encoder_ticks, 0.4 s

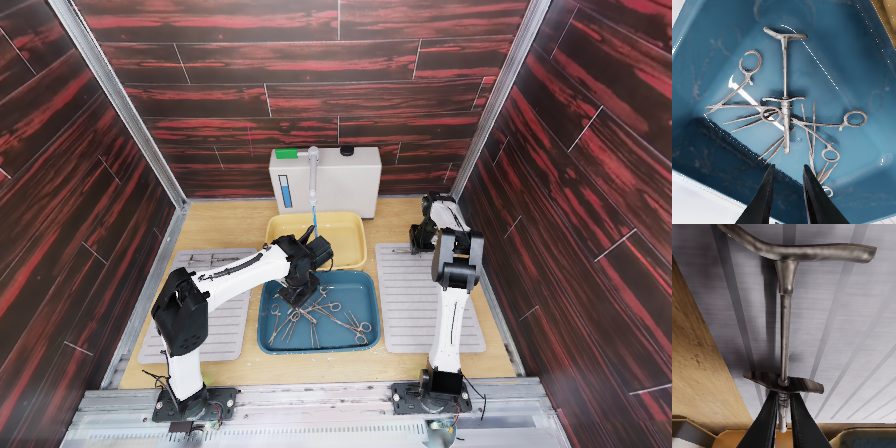R joints -9 136 113 -68 -9 82, 454 -349 25, 0 16 -99, -100 2 0, 11. L joints -50 110 90 -71 0 -97, 236 34 107, -1 1 -100, 74 -67 -2, 26. Camera -125 -57 894, 63 -1 -77, -3 -100 0
1942,3599,3335,1278,1941,2977,11,1482,3299,3074,1244,2050,945,26

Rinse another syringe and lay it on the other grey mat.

1943,3601,3337,1268,1944,2978,27,1468,3264,2965,1361,2046,924,27
